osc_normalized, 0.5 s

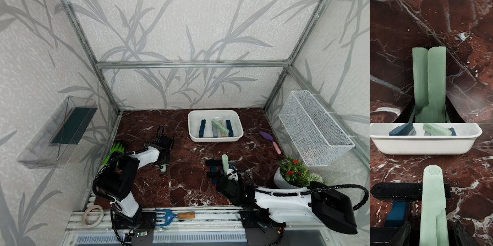R 210 -164 67, 86 0 -51, 0 -100 1, 53. L 312 198 14, 32 6 -95, 15 -99 -1, 32. Camera -121 61 882, 64 0 -77, -1 -100 -1

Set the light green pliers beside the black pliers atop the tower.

[0.000, 0.010, 0.018, 0.009, 0.003, 0.007, -0.14, -0.005, 0.004, 0.018, 0.000, 0.000, 0.000, 0.48]
